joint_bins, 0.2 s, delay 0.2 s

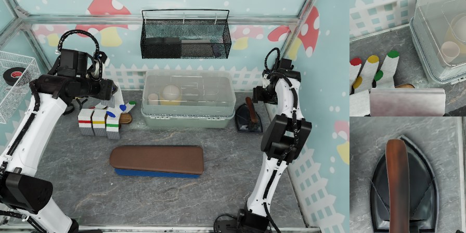R joints -21 128 126 -66 -6 -13, 493 -478 166, 39 -5 -92, -14 -99 0, 66. L joints -15 99 111 -55 7 6, 443 166 331, 66 -30 -69, -40 -92 2, 55. Camera -114 -30 871, 61 -6 -79, -7 -100 2

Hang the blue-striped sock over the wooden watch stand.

128 128 128 128 128 128 180 126 146 143 137 121 123 38
